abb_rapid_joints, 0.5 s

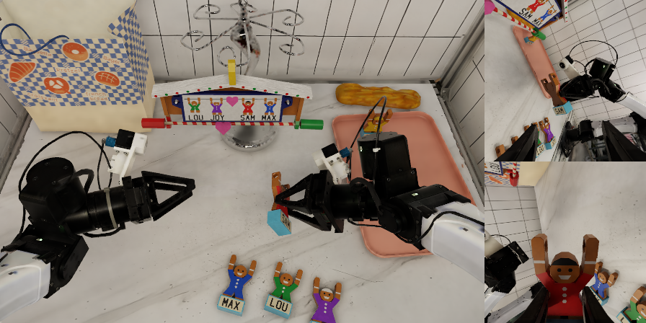R joints 18 82 47 -13 -47 51, 289 -81 152, 21 84 -50, -13 -48 -87, 35. L joints -13 75 28 38 58 -59, 285 90 213, 31 -95 -9, -36 -20 91, 64. Camera 4 5 714, 56 -1 -83, -1 -100 1
T_ROB_R: MoveAbsJ [17.7,81.7,47.1,-13.0,-47.4,51.3], vmax, fine, tool0;
T_ROB_R: g_MoveTo 34.7;
T_ROB_L: MoveAbsJ [-12.8,75.5,28.4,38.1,58.4,-58.9], vmax, fine, tool0;
T_ROB_L: g_MoveTo 63.7;

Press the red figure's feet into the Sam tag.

T_ROB_R: MoveAbsJ [17.0,85.9,57.1,-42.8,-28.5,29.2], vmax, fine, tool0;
T_ROB_R: g_MoveTo 0.0;
T_ROB_L: MoveAbsJ [-8.7,80.2,28.2,43.5,59.0,-31.0], vmax, fine, tool0;
T_ROB_L: g_MoveTo 58.5;
